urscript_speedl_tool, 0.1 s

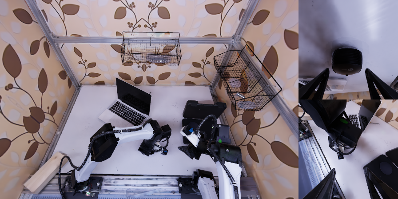R 162 673 278, -62 64 45, 59 1 81, 63. L -24 857 331, -21 97 8, -44 -2 -90, 80. Camera 888, -1 77 63, 100 1 0

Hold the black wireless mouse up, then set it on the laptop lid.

speedl(in_tool([0.000, 0.000, 0.000, 0.00, 0.00, 0.00]), a=5) # right
rq_move(79) # right
speedl(in_tool([0.000, 0.000, 0.023, 0.00, 0.00, 0.00]), a=5) # left
rq_move(35) # left
